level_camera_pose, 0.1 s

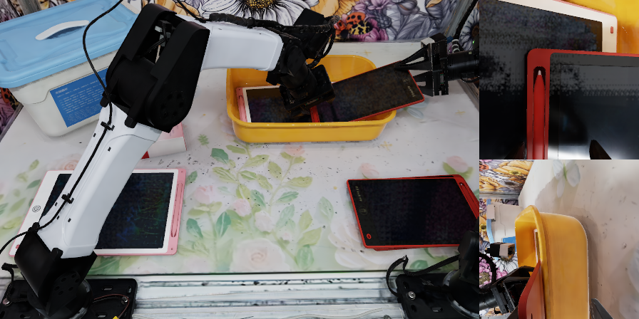R 365 467 673, -87 40 30, 41 91 -4, 50. L 172 507 615, 49 81 33, 85 -53 3, 51. Camera 547, -1 75 67, 100 1 0
R591617418413540530541591496050 L543627404549581533585447503051

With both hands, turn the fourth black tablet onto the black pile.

R588613420412536532538592499050 L543627404549581533585447503050
